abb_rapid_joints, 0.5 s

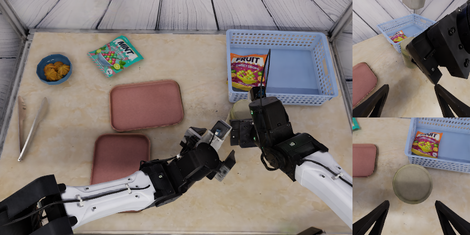R joints 25 76 47 -26 11 15, 322 -195 129, 60 6 -79, 10 -99 0, 85. L joints -63 101 57 10 -19 -12, 267 -100 135, 65 -56 -52, -66 -75 -1, 86. Camera 6 12 856, 42 -1 -91, 0 -100 1
T_ROB_R: MoveAbsJ [24.8,75.6,47.2,-25.8,10.6,14.8], vmax, fine, tool0;
T_ROB_R: g_MoveTo 85.5;
T_ROB_L: MoveAbsJ [-63.5,100.7,56.7,10.3,-19.0,-12.3], vmax, fine, tool0;
T_ROB_L: g_MoveTo 86.2;

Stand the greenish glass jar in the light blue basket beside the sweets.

T_ROB_R: MoveAbsJ [24.6,74.6,46.8,-22.2,10.2,11.9], vmax, fine, tool0;
T_ROB_R: g_MoveTo 86.4;
T_ROB_L: g_MoveTo 86.4;
